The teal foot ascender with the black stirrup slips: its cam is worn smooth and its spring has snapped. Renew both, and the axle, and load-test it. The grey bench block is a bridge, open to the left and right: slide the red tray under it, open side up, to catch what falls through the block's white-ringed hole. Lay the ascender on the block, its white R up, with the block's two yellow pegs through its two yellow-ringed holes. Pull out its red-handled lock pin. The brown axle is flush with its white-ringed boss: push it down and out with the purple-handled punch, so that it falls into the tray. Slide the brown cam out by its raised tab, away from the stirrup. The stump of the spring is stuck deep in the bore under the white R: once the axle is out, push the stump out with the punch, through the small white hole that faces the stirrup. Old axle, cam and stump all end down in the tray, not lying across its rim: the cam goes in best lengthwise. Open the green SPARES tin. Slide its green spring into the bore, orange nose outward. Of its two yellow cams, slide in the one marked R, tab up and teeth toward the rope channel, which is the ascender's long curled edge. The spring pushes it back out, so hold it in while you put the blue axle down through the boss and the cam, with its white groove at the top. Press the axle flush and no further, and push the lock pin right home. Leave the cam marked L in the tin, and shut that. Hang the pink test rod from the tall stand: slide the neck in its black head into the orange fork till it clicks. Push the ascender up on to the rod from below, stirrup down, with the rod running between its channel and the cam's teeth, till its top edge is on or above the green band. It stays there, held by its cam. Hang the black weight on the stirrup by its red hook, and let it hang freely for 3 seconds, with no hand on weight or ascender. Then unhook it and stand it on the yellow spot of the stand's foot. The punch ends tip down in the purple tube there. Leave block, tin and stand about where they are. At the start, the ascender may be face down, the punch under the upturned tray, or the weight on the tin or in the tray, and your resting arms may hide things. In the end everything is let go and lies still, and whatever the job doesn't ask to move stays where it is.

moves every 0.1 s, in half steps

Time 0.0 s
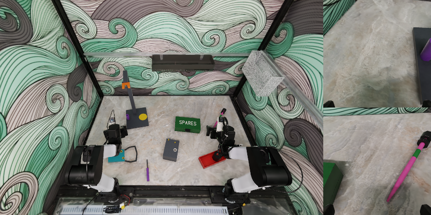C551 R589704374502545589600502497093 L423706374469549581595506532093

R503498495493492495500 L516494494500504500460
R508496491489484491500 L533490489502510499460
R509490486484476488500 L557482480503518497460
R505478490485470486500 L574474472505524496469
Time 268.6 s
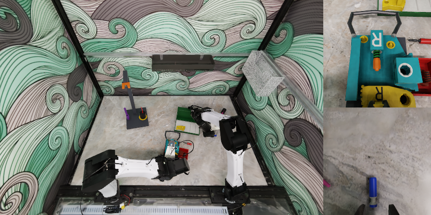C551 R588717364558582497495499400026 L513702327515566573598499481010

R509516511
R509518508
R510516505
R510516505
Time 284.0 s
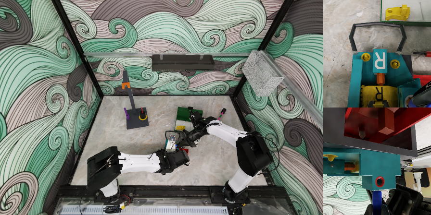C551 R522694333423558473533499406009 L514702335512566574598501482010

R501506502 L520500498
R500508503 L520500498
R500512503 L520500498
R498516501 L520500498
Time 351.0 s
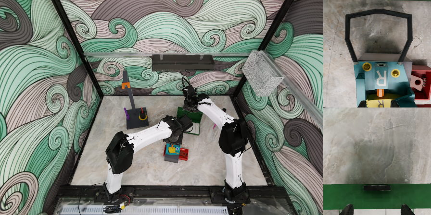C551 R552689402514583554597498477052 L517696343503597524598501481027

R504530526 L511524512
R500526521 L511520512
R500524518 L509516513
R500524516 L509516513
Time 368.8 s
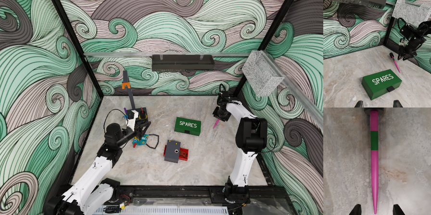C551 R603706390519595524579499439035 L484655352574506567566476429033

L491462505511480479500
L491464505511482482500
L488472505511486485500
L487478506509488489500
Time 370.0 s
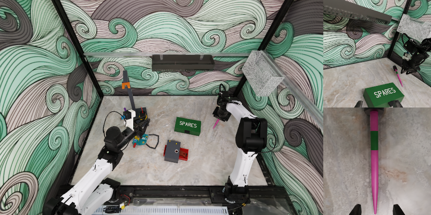C551 R603706390519595524579499439035 L482650353568496573570474434033

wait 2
L502504499
L502504499
L500504500
hold
L500504500
L502504499
hold
R500512503 L500504500
R500522506
R504540510
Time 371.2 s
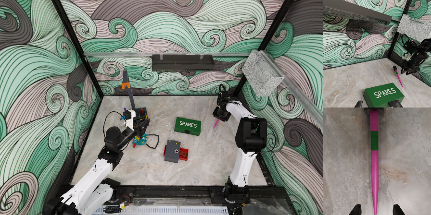C551 R603707390519595524579499439035 L482650353568496573570474434033

R505554514
R504546510
R504544510
R505538512
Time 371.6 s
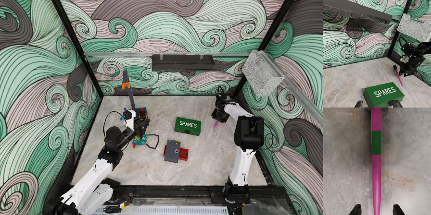C551 R603713392519595523579499439035 L482650353568497573570473434033

R506536510
R507538508
R505534506
R507530508
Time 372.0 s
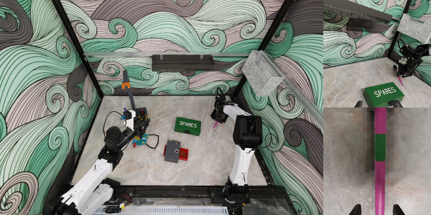C551 R603717393519595524579499439035 L482650353568497573570473434033

R507528505
R507526502
R508526501
R508528501
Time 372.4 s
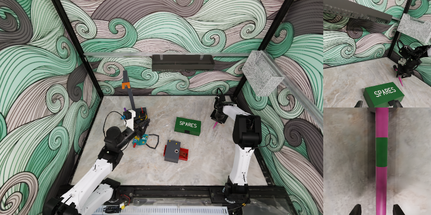C551 R604719394519595524579499439035 L482650353568497573570473434033

R507524499
R504520499
R503516497
R503514497
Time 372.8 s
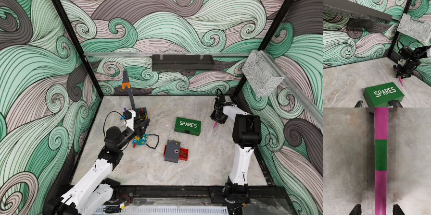C551 R604721395519595524579499439035 L482650353568497573570473434033

R503514497
R502514496
R502512496
R503508497
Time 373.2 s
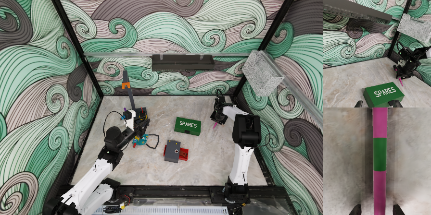C551 R604722394519595524579499439035 L482650353568497573570473434033

hold
hold
hold
R500502497500500500491
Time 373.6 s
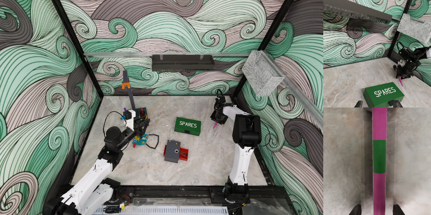C551 R605722395519595525579500439033 L482650353568497573570473434033

R500502497500500500491
R499502496500500500482
R499502496500500500483
R498502494497500500486
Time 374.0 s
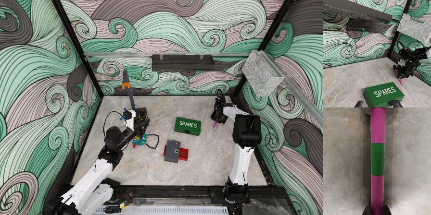C551 R605722395520595526579500439012 L482650353568497573570473434033

R498502491497500500490
R498502491497500500490
R498502491497500500495
R498502491497500500495
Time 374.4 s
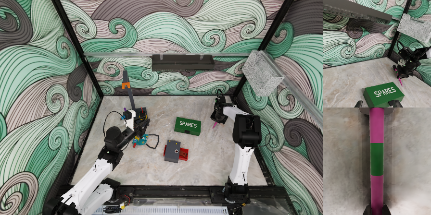C551 R605722395520595526579500439011 L482650353568497573570473434033

R498502491497500500495
R499502493
R499502493
R501502492
R501502492
R501502492
R499502493
R499502493
R499502493
R500502494
R502502496
R502502496
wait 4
R500484497
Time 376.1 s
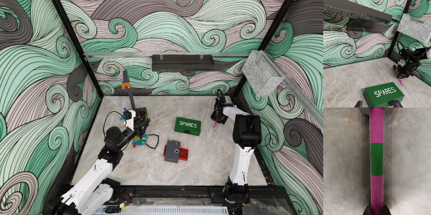C551 R605722395520595526579500439011 L482650353568497573570473434033

R499468498
R499440498
R498414504
R484392509510496502490
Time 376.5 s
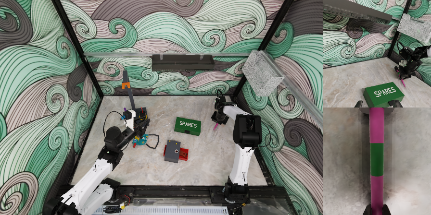C551 R605720389520597517579494439011 L482650353568497573570473434033

R469374519522492504490
R471382536532492504490
R449390542544486504490
R431408537549480508490
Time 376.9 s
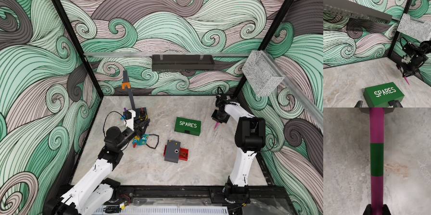C551 R600711385518597519581496442011 L482650353568497573570473434033

R426422530549478508490
R418416543556476509490
R416406555565476510490
R419406560565478510490
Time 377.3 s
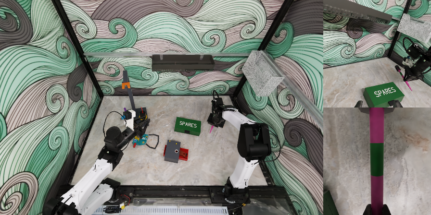C551 R589709379512595528587504451011 L482650353568497573570473434033

R414402559566478511490
R411398559567478513490
R416400555564478516490
R410396555565478517490
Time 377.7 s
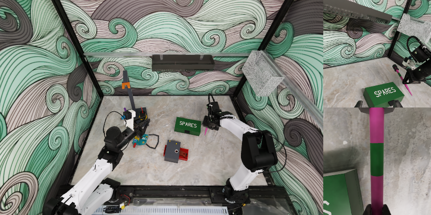C551 R578705376505591542592513462011 L482650353568497573570473434033

R407392555568478517490
R409394553565478517490
R404388552567478519490
R402382552568478520490
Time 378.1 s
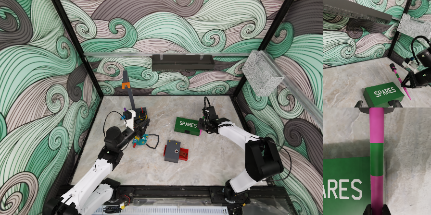C551 R566703373496584553595520475011 L482650353568497573570473434033

R423388554561484518490
R431388555558486518490
R424384553560486520490
R408380541564480521490
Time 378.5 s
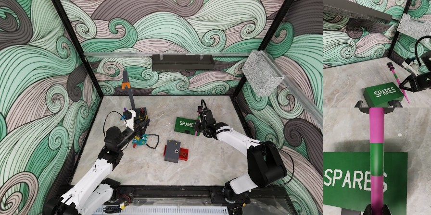C551 R558700372489578561596525486011 L482650353568497573570473434033

R419384541558484521490
R428380545558486521490
R423374546562486523490
R407370536565482523490
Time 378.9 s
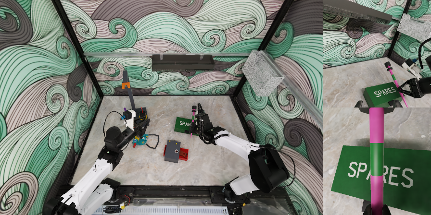C551 R549698370481572567596528497011 L482650353568497573570473434033

R417374536559484522490
R425370539558486524490
R421364537561486527490
R434372537556490525490
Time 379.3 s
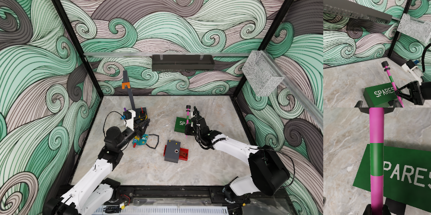C551 R540695368474565572595530508011 L482650353568497573570473434033

R417368527559484528490
R437370534555490526490
R433368530555488526490
R419360526558484529490
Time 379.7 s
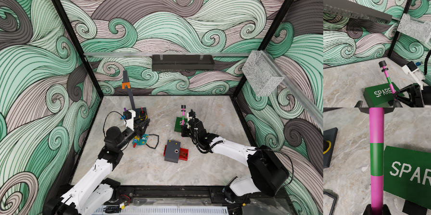C551 R533693367467558575594531517011 L482650353568497573570473434033

R430366527553488528490
R418364519558484529490
R421366519556486531490
R406366511559480531490
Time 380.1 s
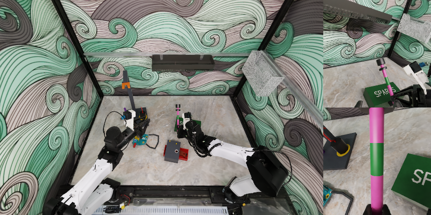C551 R524688365459548577590532528011 L482650353568497573570473434033

R422374518552486529490
R418374513553484530490
R423372512552486532490
R409368505556482533490 L507500505
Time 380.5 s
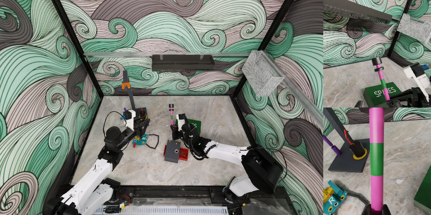C551 R515686363451540577587530540011 L482650353568497573570473434033

R429374509550486533490 L505500506
R430370508550486533490 L508500509
R432364507550486536490 L511496509
R432368504547486536490 L511494509
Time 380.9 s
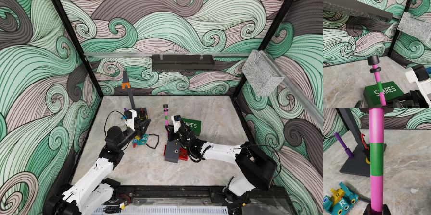C551 R508684362444532577583528548011 L483652354568498573570473434033

R435368504544486536490 L512490511
R440364505544488536490 L512486514
R450364507542490535490 L509484511
R450362507540490537490 L508486512
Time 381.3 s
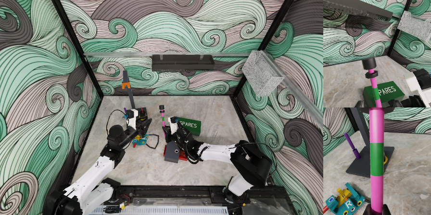C551 R503683361441528576581526553011 L485652355568498573570473434033

R451362508539492535490 L509486511
R450364507537492536490 L511486512
R450364507537490536490 L509486511
R451362508539492538490 L508486509
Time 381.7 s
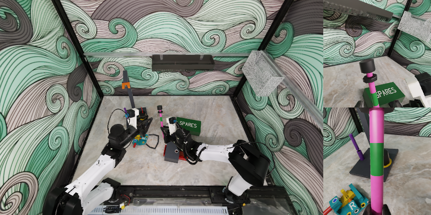C551 R501683360439525575579525556012 L486652356568498573570473434033

R451360508539492538490 L509486511
R456362507536492538490 L508488509
R458360507536492538490 L508488509
R464362510534494536490 L505488506
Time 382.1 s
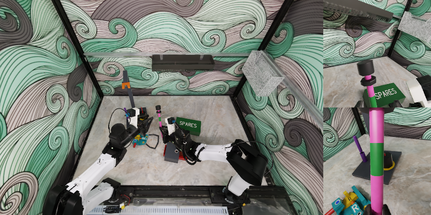C551 R499682360438523575578524558012 L486652357568498573570473434033

R464366510533494538490 L504488505
R465368509532494536490 L504488505
R467372508532494536490 L504488505
R468370509532494536490 L503490503
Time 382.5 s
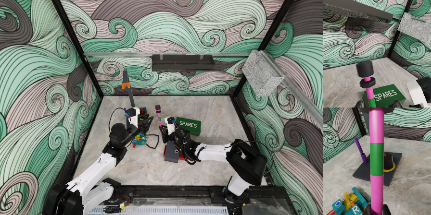C551 R498681360437522575578524558012 L487651358568497573570473434033

R468370509530494535490 L501494502
R473380505529496533490
R481404503524496527490
R492430499518498521490
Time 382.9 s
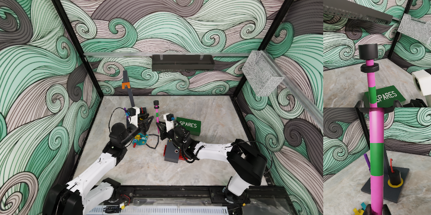C551 R495671361434510574574525562012 L487650358568497573570473434033

R498448501513500518490
R501458502510500515490
R501468502506500510490
R501480502504500507490
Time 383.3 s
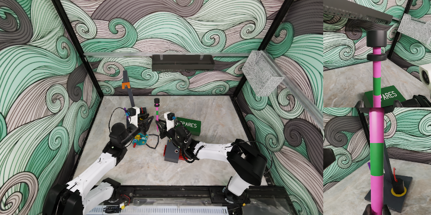C551 R494666361433503574572527564012 L487650358568497573570473434033

R501488502
R503494500
hold
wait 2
L511502509501500502500
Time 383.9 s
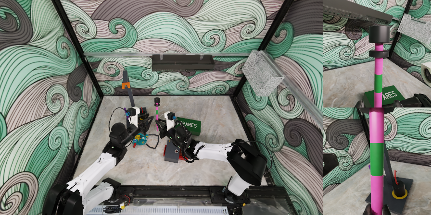C551 R494665361433502574572527564012 L487650358568497573570473434033

L520504520
L528504529504500502500
L526500530
L521494524507498499500
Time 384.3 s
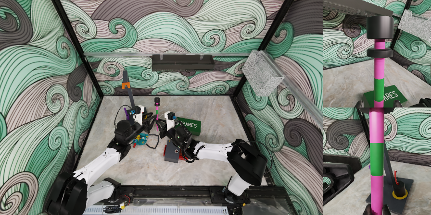C551 R494665361433502574572527564012 L492653362569499572570474433033

L516486521509498498500
L513486518506498498500
R500506500 L512488516506498498500
R500506500 L510492515
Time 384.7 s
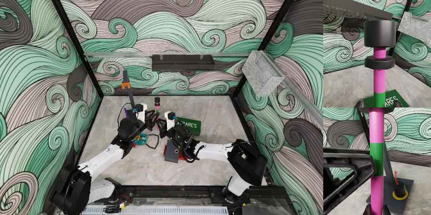C551 R494665361433501574572527564012 L495652365569497572570475433033

R500506500 L506494510
R500506500 L506496510
R500506500 L506494510
R500506500 L508494512
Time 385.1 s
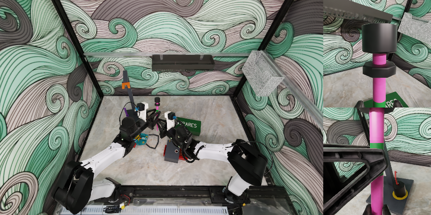C551 R494665361433501574572527564012 L496651367569496573570475433033

R500504500 L504496507
L501498504
hold
hold
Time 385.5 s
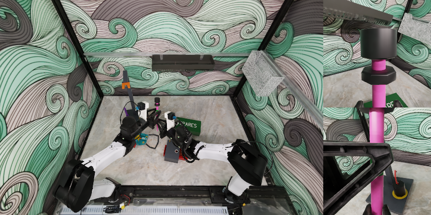C551 R494665361433502574572527564012 L496651367569496573570476433033

hold
hold
hold
hold
L500500500500500500466
